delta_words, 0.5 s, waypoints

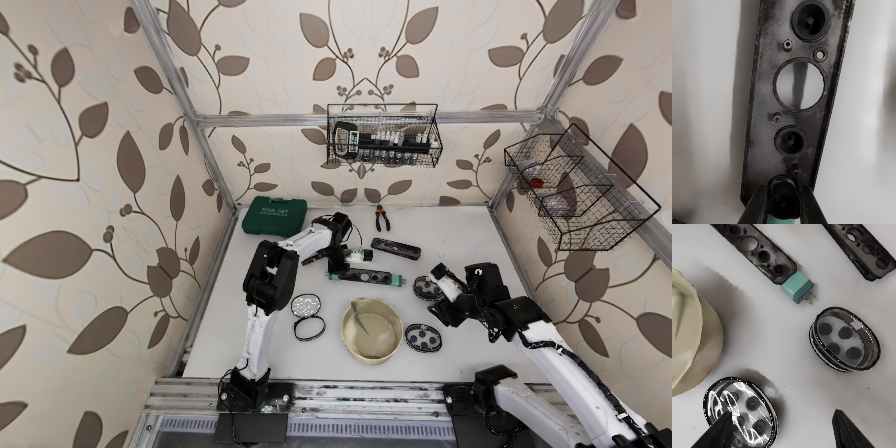R 258 738 353, -36 80 48, 81 1 59, 60. L -3 840 523, 25 97 0, 0 1 -100, 20. Camera 887, -3 75 66, 100 4 0

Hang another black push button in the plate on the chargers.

R tipaway 0 close 1 L down 2 tipaway 0 open 13
